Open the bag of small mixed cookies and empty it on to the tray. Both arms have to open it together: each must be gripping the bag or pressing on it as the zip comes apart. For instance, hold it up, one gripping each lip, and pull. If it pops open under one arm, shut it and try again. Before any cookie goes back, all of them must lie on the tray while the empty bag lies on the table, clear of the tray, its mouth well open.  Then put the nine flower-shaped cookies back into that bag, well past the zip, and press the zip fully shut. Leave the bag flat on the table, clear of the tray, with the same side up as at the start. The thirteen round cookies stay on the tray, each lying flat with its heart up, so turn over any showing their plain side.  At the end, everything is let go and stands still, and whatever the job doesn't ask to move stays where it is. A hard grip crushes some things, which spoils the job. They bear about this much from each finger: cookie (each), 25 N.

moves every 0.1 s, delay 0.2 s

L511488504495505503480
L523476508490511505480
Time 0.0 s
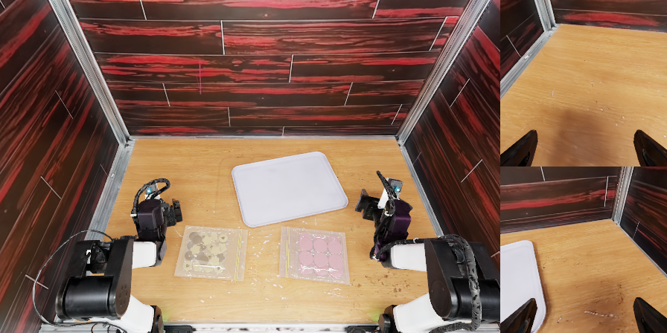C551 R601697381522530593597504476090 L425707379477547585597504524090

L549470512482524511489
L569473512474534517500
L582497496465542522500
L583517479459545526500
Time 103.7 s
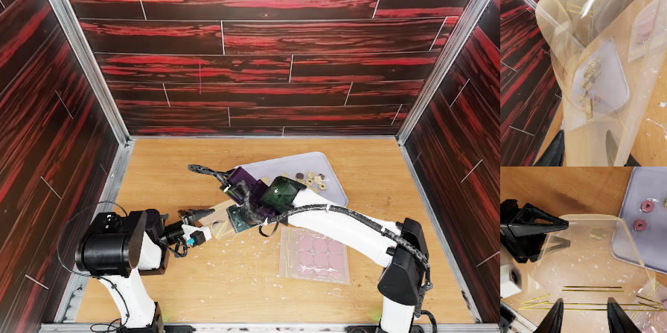C551 R491678350468588536586512549039 L473699362587509548524576440037

R501517505498500496500
R504508500499500497500
R506497495
R511482486
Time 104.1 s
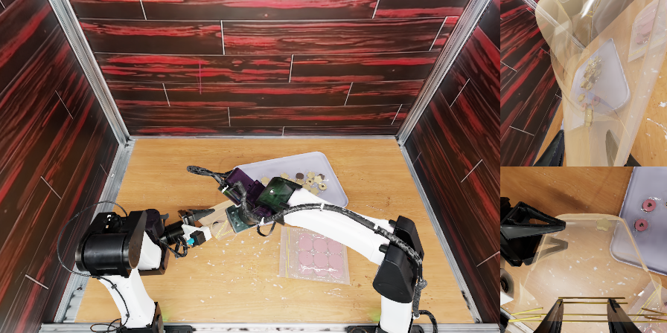C551 R491681351470589535587510549039 L473699362587509548524576440037

R516471479
R521462474
R522454472
R528466480501501501507
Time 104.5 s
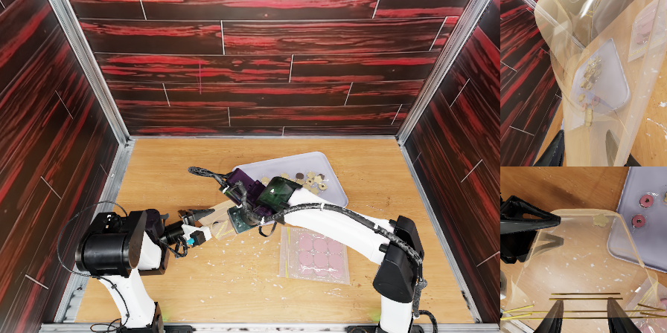C551 R493681350472590534587509548039 L473699362587509548524576440037

R534480491501501501507
R560499505501503500505
R581511515502503499500
R586519532503502500500
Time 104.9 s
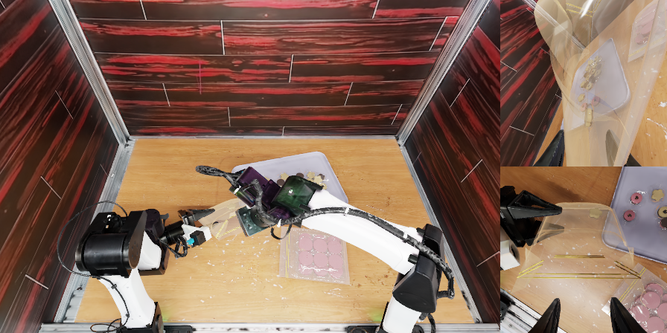C551 R501674345472589535587508549045 L473699362587509548524576440037

R577519544506499502500
R537527562507496503500
R505537575507494502500
R471541584507493503500
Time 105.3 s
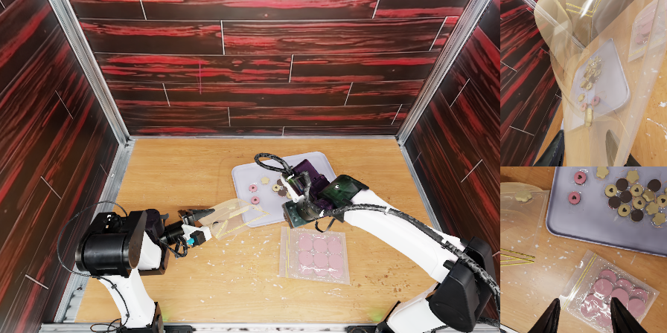C551 R532683357481591537592504539046 L473699362587509548524576440037

R454542588506493503500
R448533592508495505500
R448527594509497505500
R458520579508498505500
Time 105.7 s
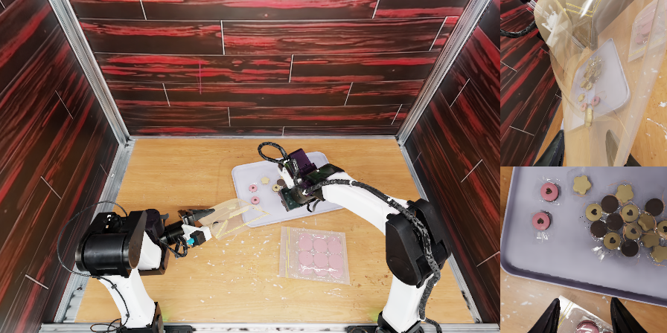C551 R528703382483591537591500542046 L473699362587509548524576440037

R467518563505499503500
R481508533503499502500
R490498514
R497494499
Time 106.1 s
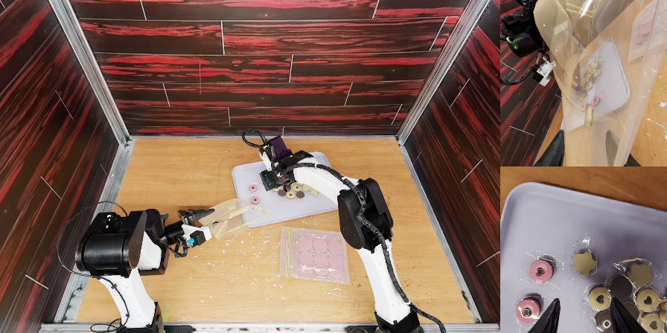C551 R516714407480588543590499543046 L473699362587509548524576440037

R497492498
R497493498
R497493498
R497493499
R497492499
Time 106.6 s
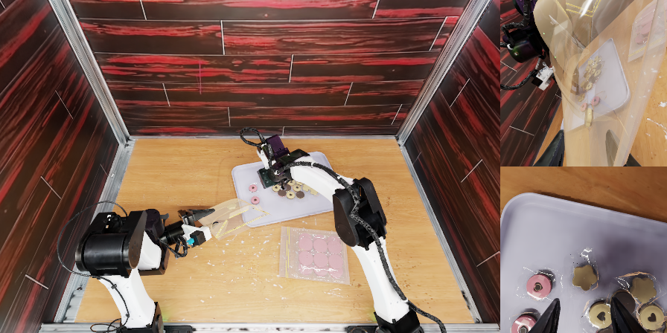C551 R515715409480588544590499543046 L473699362587509548524576440037

R497492500
R497494500
R498495500
R498495500
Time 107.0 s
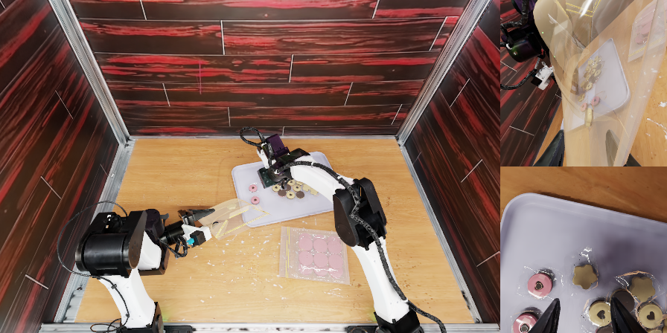C551 R515714409480588543590499543046 L473699362587509548524576440037

R499496500
R499496501
R499496501
R499496501
R500497500
R500498500
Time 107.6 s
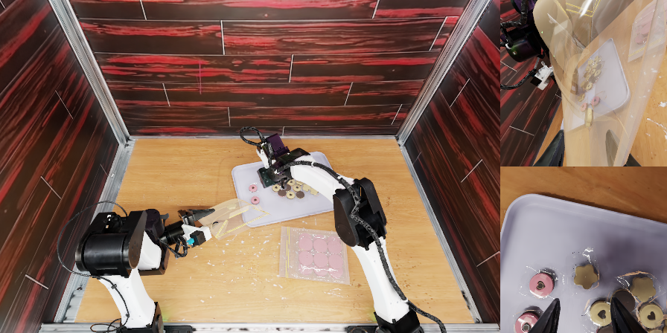C551 R515714409480588543590500543046 L473699362587509548524576440037

hold
hold
R501498500
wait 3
R500503499
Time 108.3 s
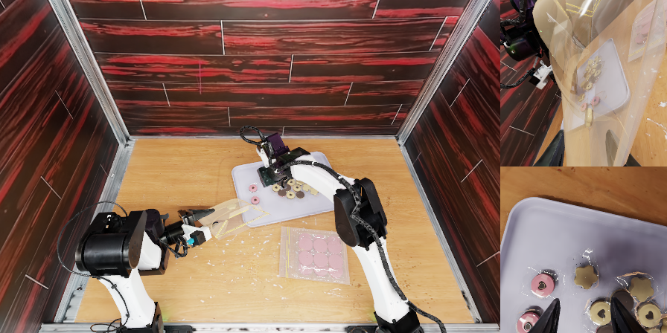C551 R514713409479587544590500543046 L473699362587509548524576440037

R500503499
R500503499
R496510511
R491517521
R490524521
R495538510497500498500
